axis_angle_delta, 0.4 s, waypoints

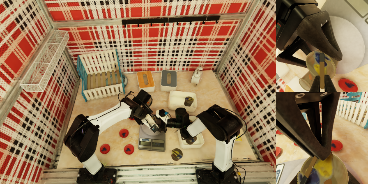R 285 11 74, 21 95 -22, 98 -21 -2, 52. L 283 33 116, 20 -41 -89, -53 71 -45, 5. Camera -128 67 885, 62 3 -79, 1 -100 -3

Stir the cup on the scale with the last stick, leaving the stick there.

right position: 0.0 0.0 0.0; gripper: 4.8
left position: 2.3 2.7 -0.1; rotation: 0.19 -0.12 0.98 5.0; gripper: 0.0
